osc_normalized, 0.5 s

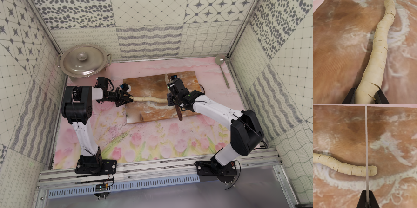R 343 -86 135, 62 14 -77, 22 -97 1, 3. L 390 161 34, 22 -85 -48, -97 -26 0, 26. Camera -185 20 944, 51 -1 -86, 1 -100 2

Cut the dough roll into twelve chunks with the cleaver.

[0.000, 0.001, -0.004, -0.003, 0.004, 0.000, 1.00, 0.000, 0.000, 0.000, 0.000, 0.000, 0.000, 0.44]
